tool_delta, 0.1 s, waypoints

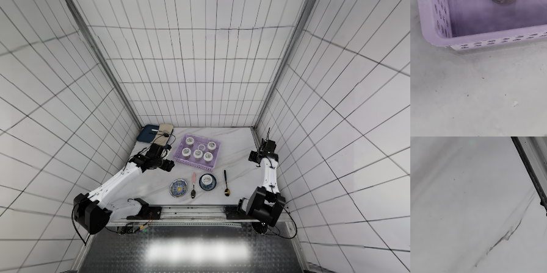R 358 740 413, 21 88 43, 90 0 -43, 86. L -254 739 392, 20 88 44, 90 1 -43, 87. Camera 901, 0 77 64, 100 0 0

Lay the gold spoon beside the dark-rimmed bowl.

R500500500501500499499 L501501501500500500501
